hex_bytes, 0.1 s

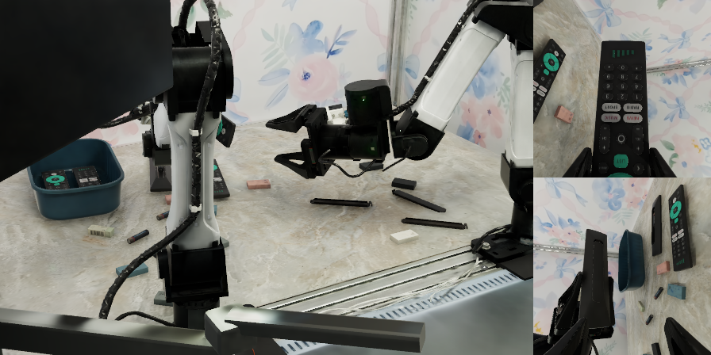R 27 492 1281, -88 17 45, 24 97 9, 64. L -92 467 1305, 30 19 94, 26 -96 11, 44. Camera 639, 1 40 92, 100 -1 0

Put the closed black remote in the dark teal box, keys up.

81A80A88074D80C77246D8A77B17EC8957FF8A6AA7
